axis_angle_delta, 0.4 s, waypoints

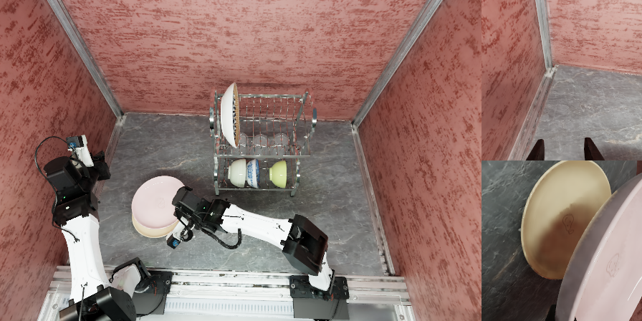R 209 179 128, 27 57 -77, 32 70 64, 6. L 328 435 295, 90 19 -39, 21 -98 0, 30. Camera -81 -11 991, 51 -1 -86, 3 -100 3

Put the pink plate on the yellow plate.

right position: -0.2 1.1 -3.5; rotation: -0.67 0.40 0.62 2.7; gripper: 0.0
left position: 0.1 0.0 0.1; rotation: 0.29 -0.95 -0.09 0.3; gripper: 3.0
